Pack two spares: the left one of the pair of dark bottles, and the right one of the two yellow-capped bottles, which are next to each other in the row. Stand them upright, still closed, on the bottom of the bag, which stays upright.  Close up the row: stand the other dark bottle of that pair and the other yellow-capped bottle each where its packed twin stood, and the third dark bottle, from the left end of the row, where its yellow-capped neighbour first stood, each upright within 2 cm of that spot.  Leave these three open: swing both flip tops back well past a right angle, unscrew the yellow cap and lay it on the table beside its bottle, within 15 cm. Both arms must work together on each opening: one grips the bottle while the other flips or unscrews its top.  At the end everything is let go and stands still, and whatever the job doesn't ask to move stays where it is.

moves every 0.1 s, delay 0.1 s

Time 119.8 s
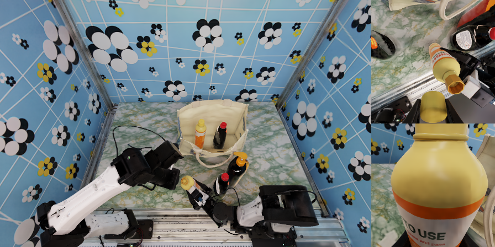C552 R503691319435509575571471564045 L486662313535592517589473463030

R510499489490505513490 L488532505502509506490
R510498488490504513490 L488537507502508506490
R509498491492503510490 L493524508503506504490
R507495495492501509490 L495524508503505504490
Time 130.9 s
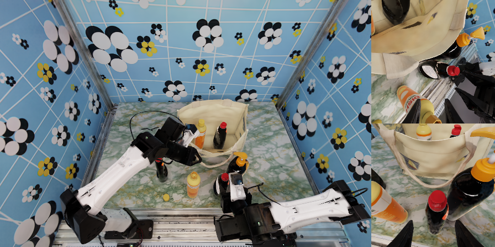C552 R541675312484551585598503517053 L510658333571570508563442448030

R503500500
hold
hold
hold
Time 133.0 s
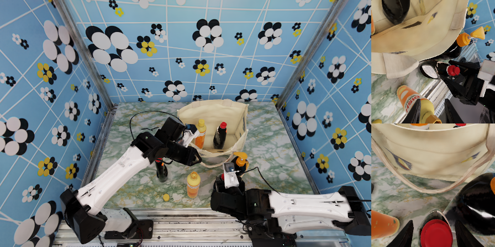C552 R539682323487557581599500517053 L510658333571570508563442448030

R497504500498498502460
R498504500497499502460
R498504500498499502463
R498504499498499501467
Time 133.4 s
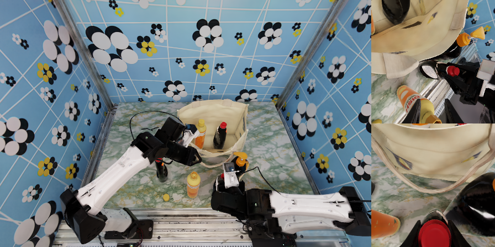C552 R539682323485557581598501517033 L510658333571570508563442448030

R498503499499499501468
R498503499498500501468
R498503499
R498495499 L502498496495503499500
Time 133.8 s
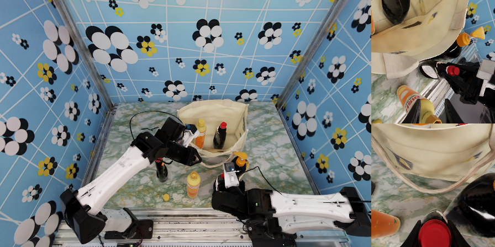C552 R539682323485557581598501518032 L510658333571570508563442448030

R498487498498499500490 L503495491491505498500
R492480496498494499490 L505490485486509496492
R486473493498489498490 L507484482482511494492
R482468493500484498490 L507481483480512493486
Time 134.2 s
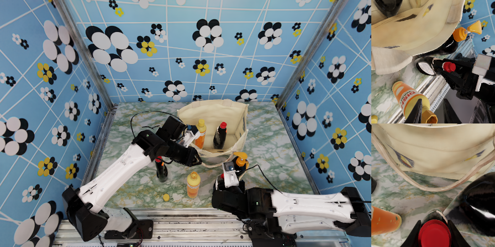C552 R538682322483561578598500521032 L511657331572569499560437450025

R481463493502481500490 L508480483480512493490
R483458494505478502490 L508480484480512493489
R484453494506476505490 L507480483480512493493
R485450494508475508490 L507479483479511492491
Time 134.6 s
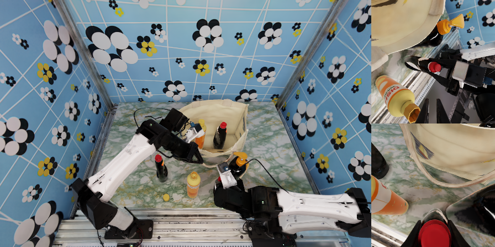C552 R535680318472567569591496541032 L513652328575564480551426456007

R485450494509474509490 L507479484479511492500
R486451495510474511490 L509479484479510492500
R486452494510475512490 L510479485479510492500
R487455494511476514490 L514483488481507492500
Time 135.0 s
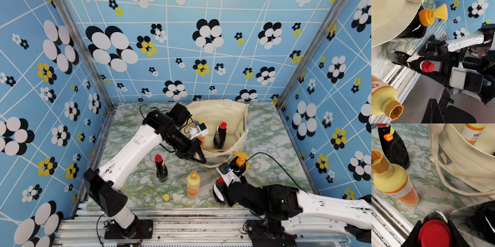C552 R534673315454566560578498563032 L516648325575554463543417465000

R486458493511478514490 L517486491483505493500
R486460494511482515490 L518489493486504494500
R487461497510487515490 L515492492489503496500
R488461500509491516490 L512495490492503497500
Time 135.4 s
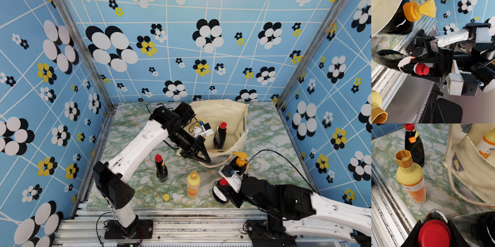C552 R534670312440563550563498578032 L520645324576545453537411473000

R490461503508495516490 L510498490494502498500
R491460504508497517490 L509500491495502498500
R491459505508497517490 L508502491495501499500
R491459505508498517490 L507500490495502499500
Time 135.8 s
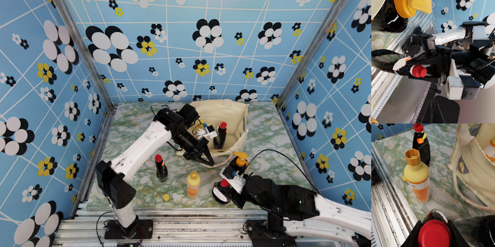C552 R534669311436561546558498582032 L523646322575544450536410475000

R491459506508499517490 L505498491496501498500
R489460505508499516490 L504495493497501498500
R489460506508500516490 L502495495497500498500
R489460506508501516490 L502493495497501498500
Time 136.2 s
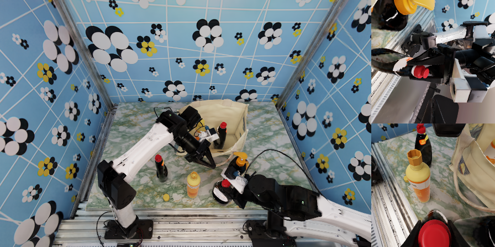C552 R535669311434560545556499583032 L524648321574544449537410476000

R489461507508501516490 L501493495497501498500
R490462507507501515490 L501493494497501498500
R491467507506502513490 L500494495498501498500
R493473505505501510490 L500495496
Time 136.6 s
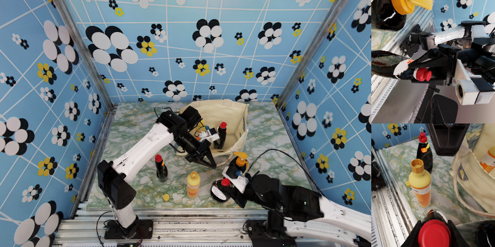C552 R534665311430555547555500583032 L524647320575542449536409477000

R494478504504501508490 L499496498
R496483503502501506490 L499497498
R497489502501501504490 L499498499
R499495501
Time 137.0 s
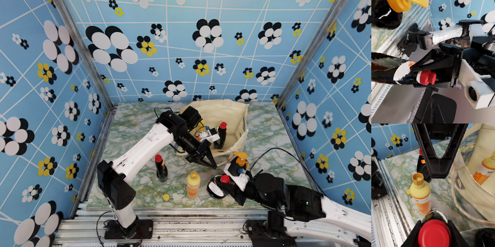C552 R532660313427548549556500583032 L524646319575541448535409478000

hold
R500503499
R500503499
R500503500
R500503500
R500503500
R500503499
R500503499
R500502499
R501502500
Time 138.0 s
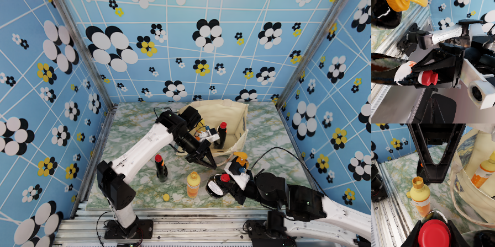C552 R532659313427547550557501582032 L524646319575541448534409478000

R501502500
R501502500
R500502499
R500502499
L506506496
L511511492
L516517489
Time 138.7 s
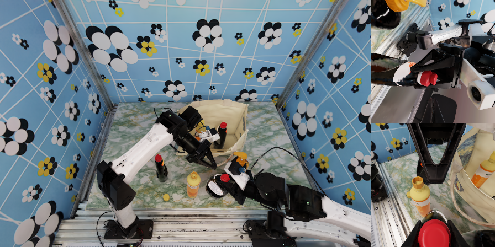C552 R532659313427547550557501582032 L525646318575541447534409477000

L518521491
L518519496
L517515499500497501500
L517510499501497501500
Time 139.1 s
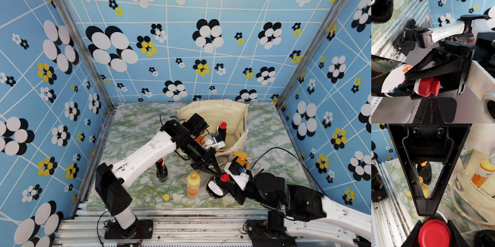C552 R532659313427547550557501582032 L529650313574540445533408478000

L517507497501497501500
L517502495
R498497500 L518498493
R497495501 L517495494
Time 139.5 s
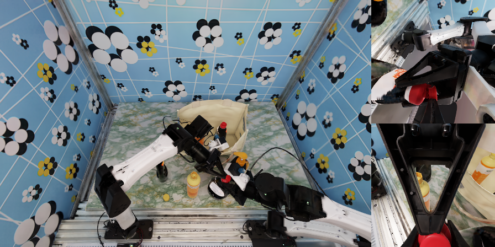C552 R533661313429550549557500582032 L533650312575540447533408478000

R497494501501499503490 L516493495
R497494501502499503490 L515491496
R497495500 L513493499
R499499499 L501497511500497503500
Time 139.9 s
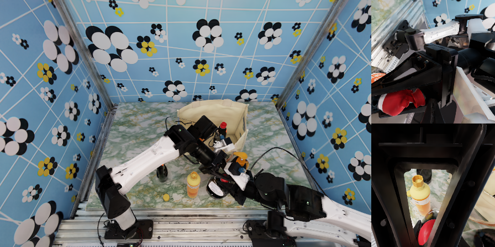C552 R532659313427547550557501582032 L536645308575539446532408477000

R502503500 L490502518499497504500
R502504500 L489508518498498504500
R502504499 L487516518498498504500
R502504499 L489519514498500503500
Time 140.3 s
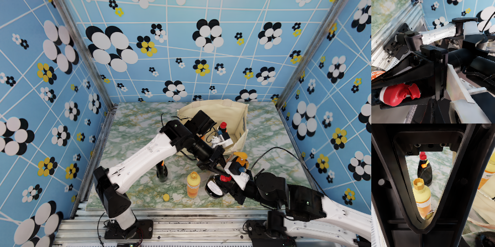C552 R531658313426546550557501582032 L534641311576540449532408476000

R502504499 L490520513498501503500
R502504499 L493519510497501503500
R502505499 L496522508497501503500
R501505500 L498523506497501502500
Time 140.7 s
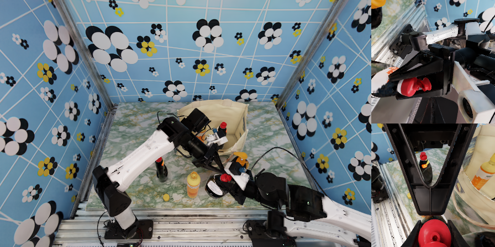C552 R531658313426546550556501583032 L530643313576541449533409475000

R501505500 L498524507496500502500
R501503499 L498522507497500502500
L499518508
L501516506
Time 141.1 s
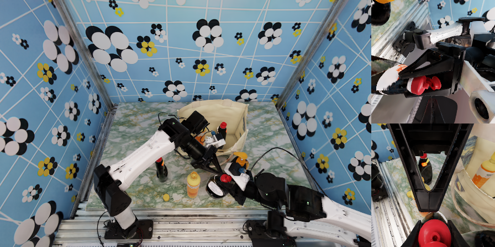C552 R532659313427547549556501583032 L529647314574541448534409477000

L502516505
L503514505
L503511505
L502509505
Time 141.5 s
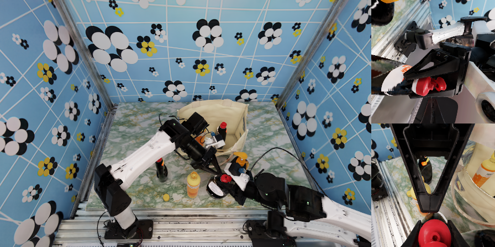C552 R532659313427547549556501583032 L529649314574542447534409477000

L502509504
L502509504
L501509504
L501508504
